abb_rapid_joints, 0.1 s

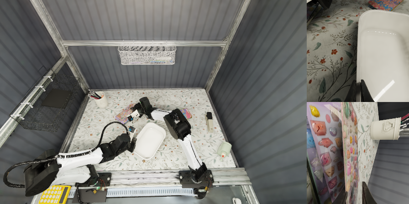R joints 36 134 91 11 -22 -95, 466 108 65, 43 76 -49, 35 36 87, 21. L joints -55 70 24 4 -14 -19, 216 69 66, 61 -45 -65, -52 -85 10, 6. Camera -126 -47 876, 64 -1 -77, -2 -100 0
T_ROB_R: MoveAbsJ [36.0,133.6,91.4,10.8,-21.7,-95.4], vmax, fine, tool0;
T_ROB_R: g_MoveTo 21.0;
T_ROB_L: MoveAbsJ [-54.9,69.6,23.9,3.6,-13.9,-19.4], vmax, fine, tool0;
T_ROB_L: g_MoveTo 6.3;

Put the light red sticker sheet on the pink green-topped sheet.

T_ROB_R: MoveAbsJ [36.5,131.4,87.0,13.9,-19.9,-94.3], vmax, fine, tool0;
T_ROB_R: g_MoveTo 22.3;
T_ROB_L: g_MoveTo 0.0;
